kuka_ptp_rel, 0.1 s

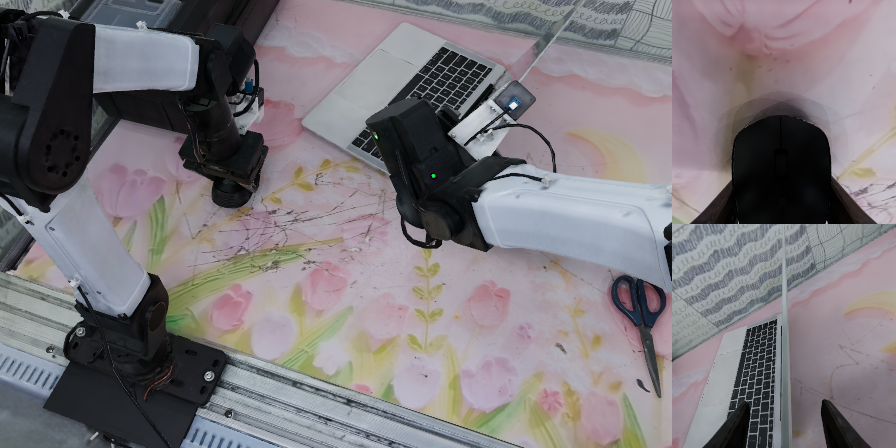R joints 56 107 68 -5 57 64, 362 -8 144, 91 -13 -39, -29 -87 -40, 54. L joints 0 93 52 -45 0 1, 279 306 22, 6 -1 -100, 0 -100 1, 57. Camera -135 -19 699, 49 20 -85, 33 -94 -3

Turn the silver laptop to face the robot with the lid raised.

R: GRIP(55.2)
L: PTP_REL {A1 0.02, A2 -0.08, A3 -0.03, A4 -0.02, A5 -0.01, A6 0.03}
L: GRIP(44.2)
